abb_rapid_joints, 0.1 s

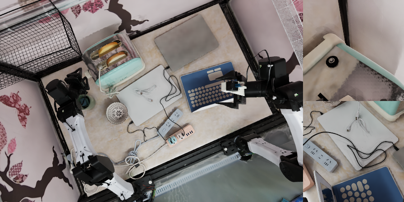R joints -5 81 84 -71 -46 -60, 303 -208 282, 32 69 -64, 90 -43 -2, 93. L joints 8 136 117 -22 28 -82, 632 302 130, 70 -38 -60, 63 -6 78, 49. Camera 327 70 959, 7 -3 -100, -39 -92 0
T_ROB_R: MoveAbsJ [-4.9,81.2,84.4,-71.3,-45.7,-59.7], vmax, fine, tool0;
T_ROB_R: g_MoveTo 92.8;
T_ROB_L: MoveAbsJ [7.8,136.4,116.5,-22.4,28.2,-81.7], vmax, fine, tool0;
T_ROB_L: g_MoveTo 49.4;

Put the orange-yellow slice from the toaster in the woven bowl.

T_ROB_R: g_MoveTo 91.7;
T_ROB_L: MoveAbsJ [7.2,139.0,117.5,-22.6,29.1,-81.5], vmax, fine, tool0;
T_ROB_L: g_MoveTo 50.3;
